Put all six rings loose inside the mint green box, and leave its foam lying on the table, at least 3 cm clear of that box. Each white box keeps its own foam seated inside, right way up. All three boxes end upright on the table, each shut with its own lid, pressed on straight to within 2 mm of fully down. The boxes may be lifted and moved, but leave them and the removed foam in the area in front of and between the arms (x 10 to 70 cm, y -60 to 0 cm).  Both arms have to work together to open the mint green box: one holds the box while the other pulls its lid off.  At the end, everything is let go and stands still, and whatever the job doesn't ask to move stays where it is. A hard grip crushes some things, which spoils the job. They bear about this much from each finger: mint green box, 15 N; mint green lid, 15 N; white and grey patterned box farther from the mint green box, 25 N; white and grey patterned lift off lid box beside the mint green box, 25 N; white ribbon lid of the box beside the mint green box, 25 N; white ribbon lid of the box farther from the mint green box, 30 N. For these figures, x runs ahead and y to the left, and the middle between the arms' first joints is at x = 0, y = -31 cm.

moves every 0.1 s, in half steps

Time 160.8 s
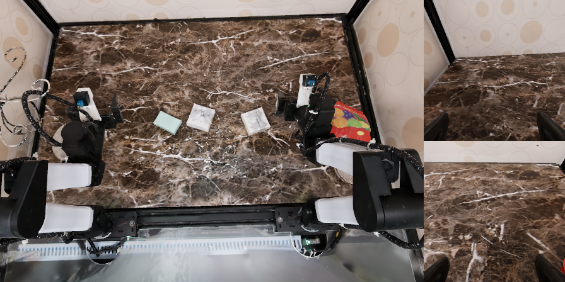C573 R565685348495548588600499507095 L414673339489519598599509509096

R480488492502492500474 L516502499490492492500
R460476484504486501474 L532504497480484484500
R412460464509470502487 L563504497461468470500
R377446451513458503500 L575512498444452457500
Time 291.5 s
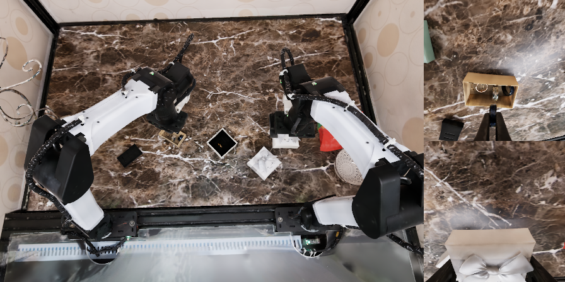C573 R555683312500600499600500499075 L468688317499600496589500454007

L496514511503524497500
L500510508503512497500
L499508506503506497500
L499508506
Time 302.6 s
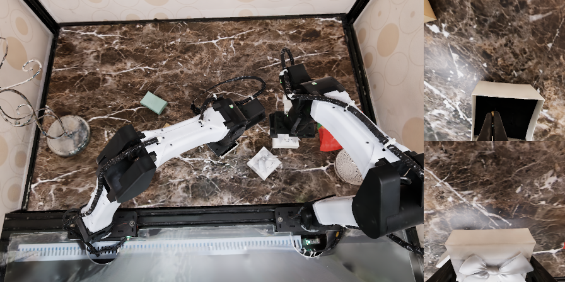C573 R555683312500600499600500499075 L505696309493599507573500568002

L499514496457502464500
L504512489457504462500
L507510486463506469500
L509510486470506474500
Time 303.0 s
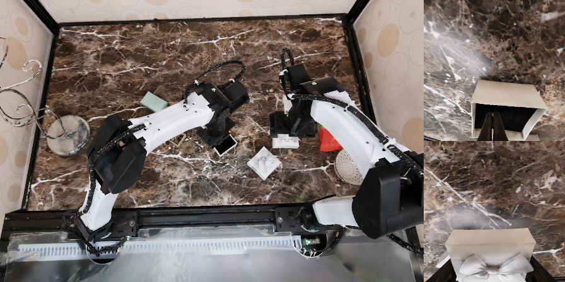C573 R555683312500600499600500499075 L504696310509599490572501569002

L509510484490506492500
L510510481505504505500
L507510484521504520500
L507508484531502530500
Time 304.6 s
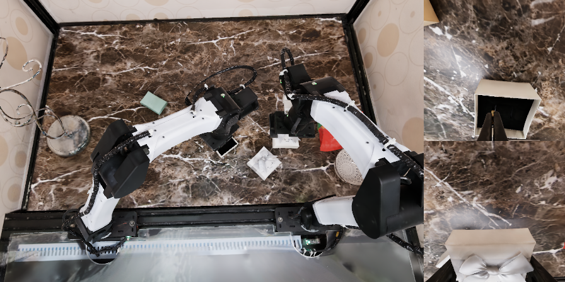C573 R555683312500600499600500499075 L504693309497600501572502569002

L508488488495504495500
L506492489497504497500
L506492490
L504494491
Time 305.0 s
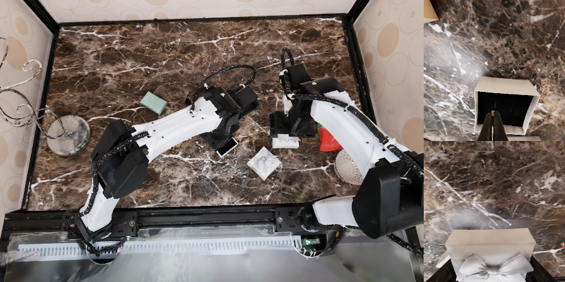C573 R555683312500600499600500499075 L505692309498600500573502568002

L504494491
L503496493
L501500496
hold
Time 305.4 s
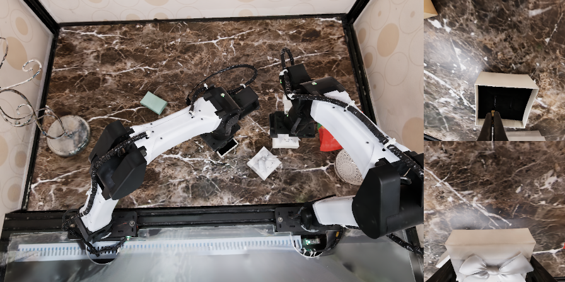C573 R555683312500600499600500499075 L505691308500600499574501568002

L498504498
L498504500
L494488501498502500500
L490472502498506502500
L472462510497532505500
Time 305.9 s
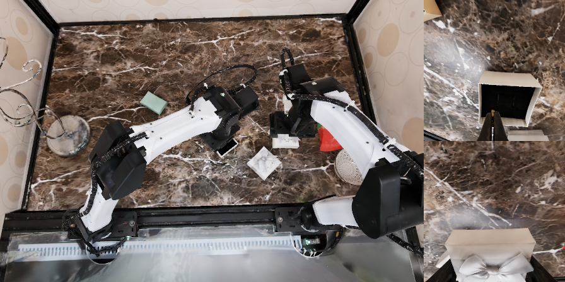C573 R555683312500600499600500499075 L505690307498600498576503565002

L457456518495556507500
L415464531495582515500
L382474542496600519500
L355486548499610523500
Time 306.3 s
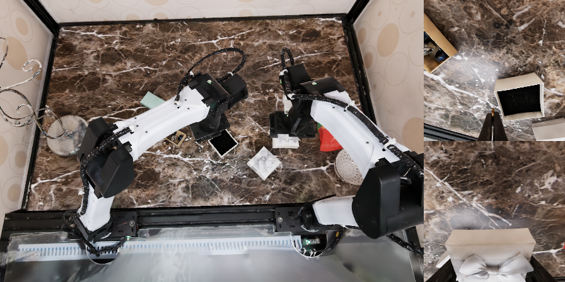C573 R555683312500600499600500499075 L494684311494600497594507534002

L343498548500614527500
L359510549502614526500
L380518551503614524500
L412524548506602519500
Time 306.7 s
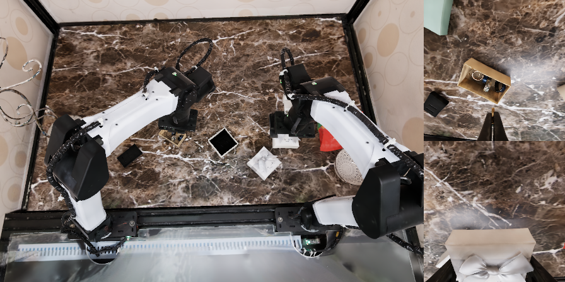C573 R555683312500600499600500499075 L473684315484599498598516489002

L434526545509590514500
L458522542510568510500
L472518539512552508500
L485512536511532506500
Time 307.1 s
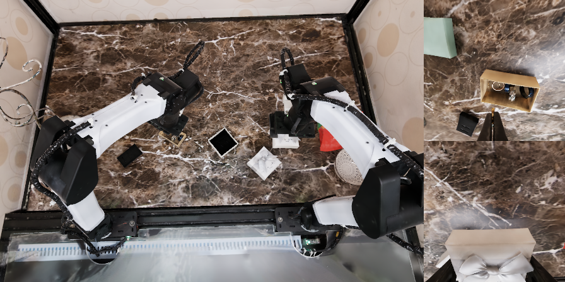C573 R555683312500600499600500499075 L464688318480598506585520452003

L490508529511518504500
L495504524509508502500
L494504520509504502500
L492504518506500501500
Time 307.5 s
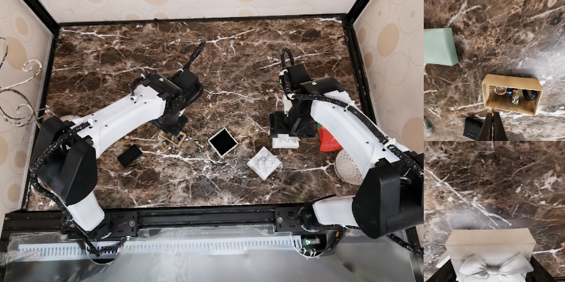C573 R555683312500600499600500499075 L464688320480598508582522447002

L493504516506500501500
L493504514506498501500
L496502509
L499500504
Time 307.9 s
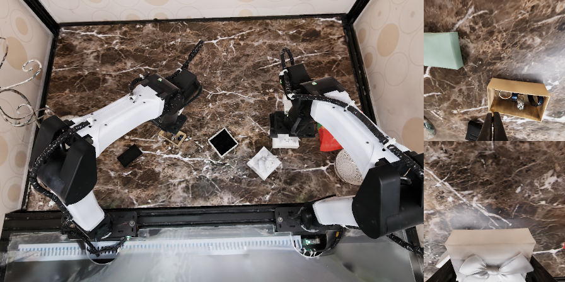C573 R555683312500600499600500499075 L463689321479597511582523448002

hold
hold
hold
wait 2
L500514498
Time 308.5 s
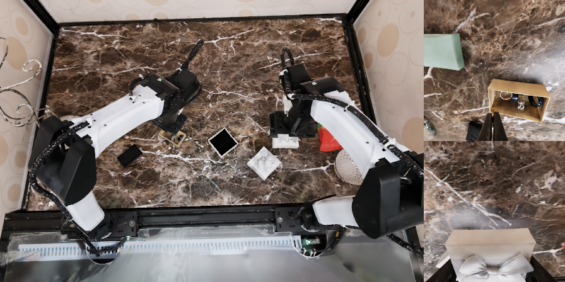C573 R555683312500600499600500499075 L463689322479597512582524448002

L500528498
L500542500
L503550503
L505550505
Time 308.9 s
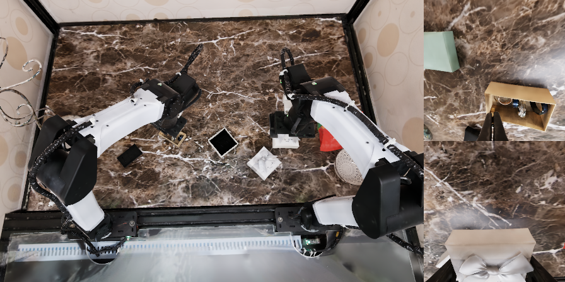C573 R555683312500600499600500499075 L463692321480597512582524448002

L505550505
L505542503
L502532502
L502524502
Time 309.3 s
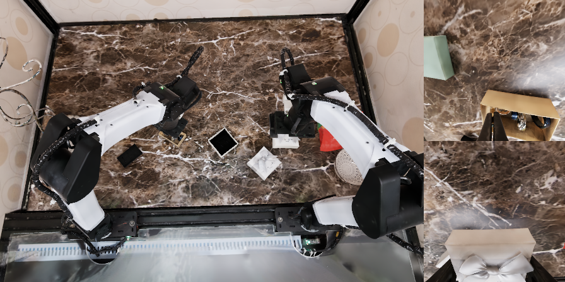C573 R555683312500600499600500499075 L463696322481597513582523448002

L500522500
L500522498495498503507
L499522496495498503507
L499518496495498503506
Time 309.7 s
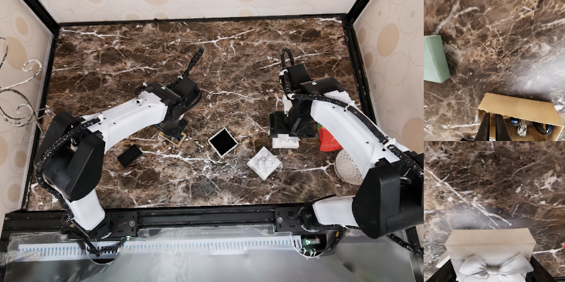C573 R555683312500600499600500499075 L463698321480597512582524448007

L502508500
hold
L502498502
R478498501497488503500 L506478501
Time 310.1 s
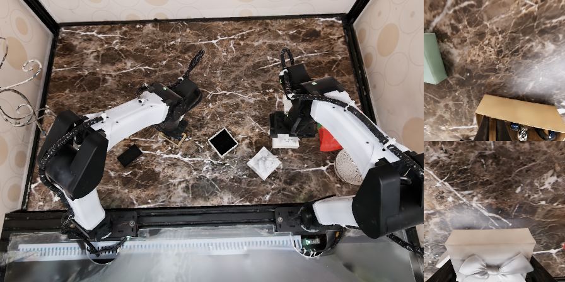C573 R555683312500600499600500499075 L463699321479597511582524448008

R453496502495476505500 L512460497
R406494502489458506500 L509448502
R367492502486446509500 L501444506497500497500
R347494500484444510500 L481454527494502491500
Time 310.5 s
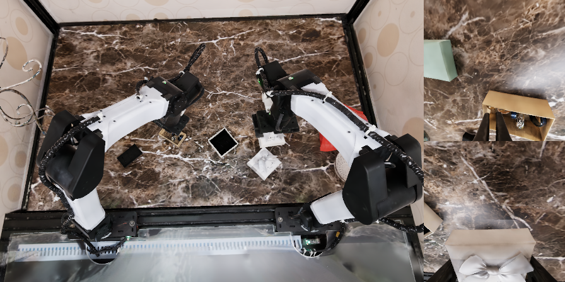C573 R543683313499600495599502516075 L464694323479597511583524449008

R348498496482448510500 L467466546491502486500
R369500492481454508500 L447476575485504479540
R387502490481456508500 L440488591480506474540
R417508487483458506500 L451498584478512474540
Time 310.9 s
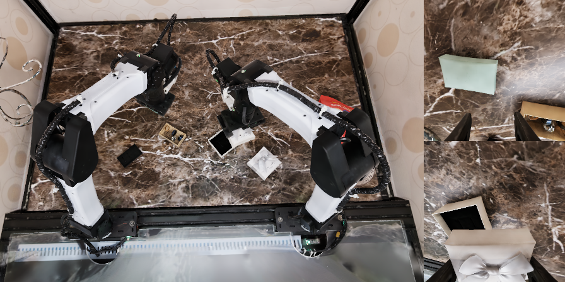C573 R518683315496599487590509543075 L454689339488599507588514454051

R435512485482460504500 L463504565478516476540
R458520485484470501500 L483502534481518480539
R472524486488476501500 L498498517484518483520
R486518485492484500500 L506498499487514488505
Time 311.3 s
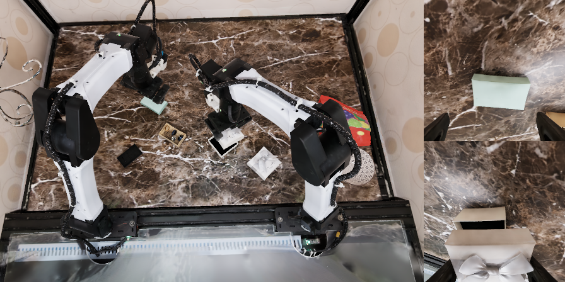C573 R511686314498598481584512554075 L448690348496600502587504451095

R491508488494490499500 L510498492490512490500
R494502491496492501500 L510500488492508493500
R494502491496494501500 L508500490494506493500
R494502491496494501500 L509500494497506495500
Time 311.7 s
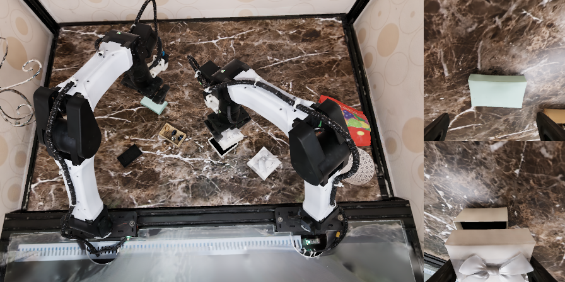C573 R511687314498598481583512555075 L448690348497600500586502449095

R494502491496496501500 L507500494497506495500
R496502493496496501500 L507498494497504497500
R497502495 L505498497
hold
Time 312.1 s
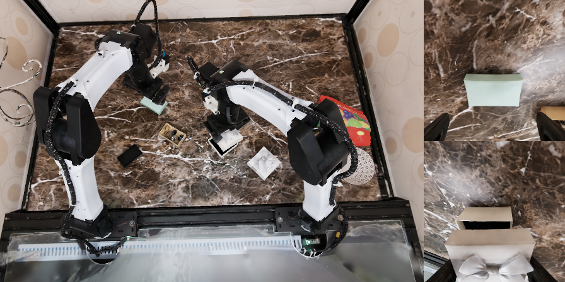C573 R510687313498598479582513556075 L449690347499600498585500447095

hold
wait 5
R497504503500498500500
R491508504500496500500
R489510504
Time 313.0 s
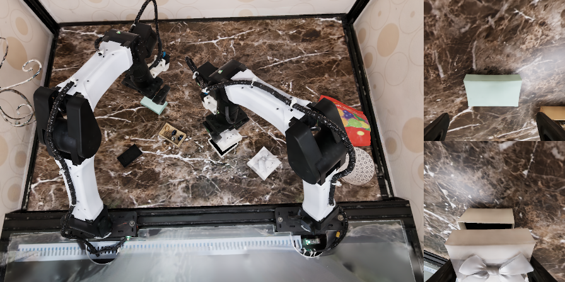C573 R509687313498598479581514557075 L449690347499600498585500447095

R490512502500494500500
R491514504
R493512506
R493514506
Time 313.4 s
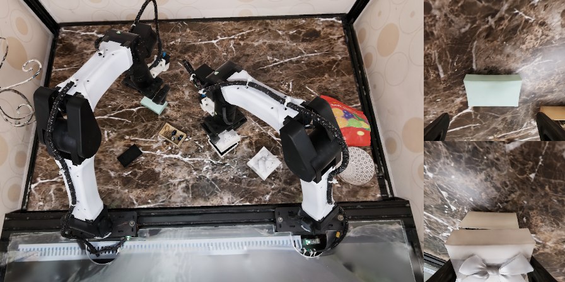C573 R508689313499597478580514559075 L449690347499600498585500447095

R495516505
R495516505
R497514503
R500514500
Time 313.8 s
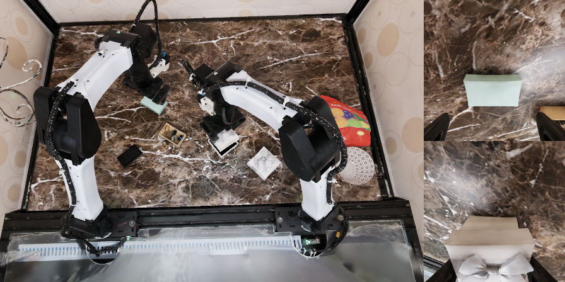C573 R507690314498598479580514559075 L449690347499600498585500447095

R502512500
R502512500
R505512493
R505510487
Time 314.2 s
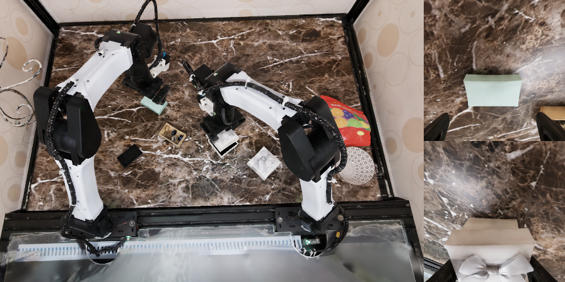C573 R507691314498598479579514559075 L449690347499600498585500447095

R504506483
R501498484502498500500
R499494486
R501494484
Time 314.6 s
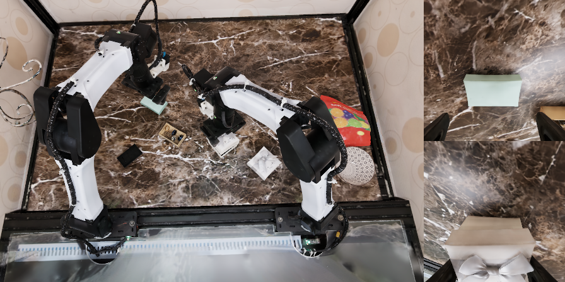C573 R508693311500598478579514560075 L449690347499600498585500447095

R502498479506500501500
R500500482509502502500
R498494490513502503500
R499496494516504501500
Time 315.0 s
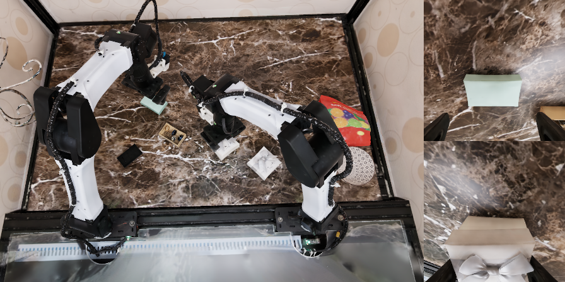C573 R508694308500598479578513562075 L449690347499600498585500447095

R500500498520504500500
R500500498522504499500
R500496502525504501500
R500496502524504499500
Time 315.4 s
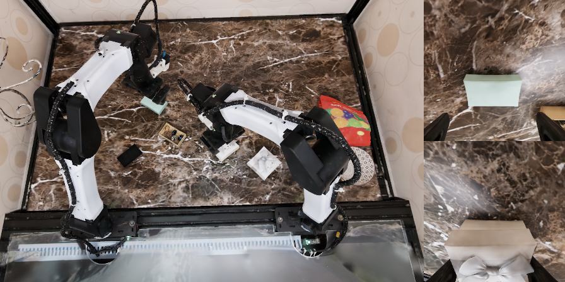C573 R508696307501599487577507563075 L449690347499600498585500447095

R501498504526504498500
R501502506520504500500
R501504506515506501500
R501504506509506502500
